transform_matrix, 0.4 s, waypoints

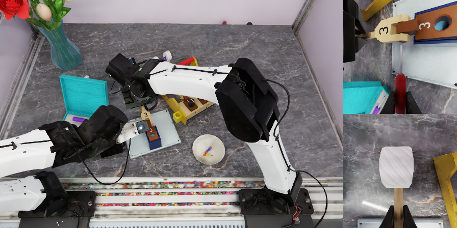R 326 93 60, 42 15 -90, 32 -95 0, 9. L 196 145 73, 58 -18 -80, -81 -28 -52, 13. Camera -120 2 709, 51 -2 -86, -1 -100 1
right matrix: 0.848 0.322 0.421 0.326 0.286 -0.947 0.148 0.093 0.446 -0.005 -0.895 0.060; gripper: 0.009
left matrix: 0.132 -0.807 0.575 0.196 -0.941 -0.285 -0.184 0.145 0.313 -0.517 -0.797 0.073; gripper: 0.013

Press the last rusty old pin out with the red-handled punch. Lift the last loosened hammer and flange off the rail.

right matrix: 0.848 0.323 0.420 0.326 0.287 -0.946 0.148 0.093 0.446 -0.005 -0.895 0.060; gripper: 0.000
left matrix: 0.120 -0.786 0.606 0.196 -0.950 -0.269 -0.161 0.144 0.289 -0.557 -0.779 0.074; gripper: 0.000
